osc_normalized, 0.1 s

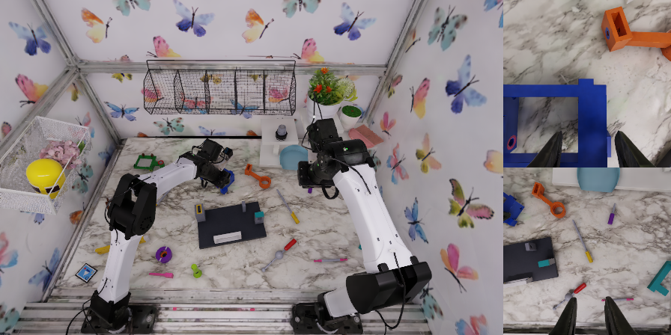R 310 -251 297, 42 2 -91, 1 -100 -1, 26. L 487 37 62, 40 -29 -87, -57 -82 1, 53. Camera -125 -75 881, 63 -1 -77, 0 -100 1

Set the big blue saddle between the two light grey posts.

[0.000, 0.000, 0.000, 0.000, 0.000, 0.000, 0.47, 0.003, -0.002, -0.013, 0.000, 0.000, 0.000, -0.12]
